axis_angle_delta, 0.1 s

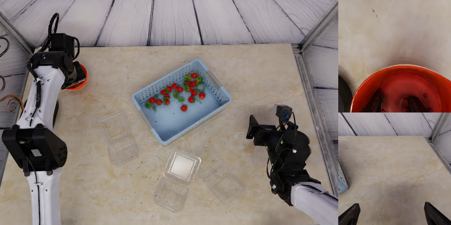R 392 -320 94, 89 -10 -44, -9 -100 4, 87. L 586 371 36, 30 30 -90, 51 -85 -11, 34. Camera 156 7 761, 37 -1 -93, -2 -100 0

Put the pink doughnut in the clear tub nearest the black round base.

right position: 0.0 0.0 0.0
left position: -0.1 -0.4 3.6; rotation: 0.56 -0.83 -0.03 3.6; gripper: 3.2
